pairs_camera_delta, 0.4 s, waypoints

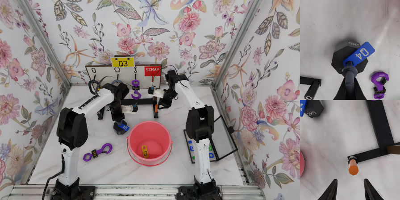R 62 30 942, -42 52 74, 24 -73 64, 43. L -180 117 911, -1 66 75, 29 72 -63, 11. Camera 880, 1 -64 -77

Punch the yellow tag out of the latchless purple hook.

R: position x=+0 y=+0 z=+0 grip=+1 | L: position x=-1 y=+12 z=+15 rotation rx=+0.1 ry=-12.8 rz=-15.2 grip=-5
